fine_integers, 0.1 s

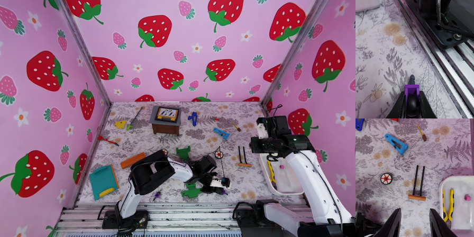R 261 -296 221, 50 0 -87, 0 -100 0, 41. L 119 -151 16, -33 -73 -60, -91 41 0, 17. Camera -122 61 885, 64 0 -77, -1 -100 -1
26060,-29602,22088,-30329,9,-8067,4126,11888,-15076,1570,12486,-19223,6152,1728

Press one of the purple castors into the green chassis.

26037,-29625,22082,-30331,9,-8062,4230,11857,-15067,3506,12552,-19278,6084,0
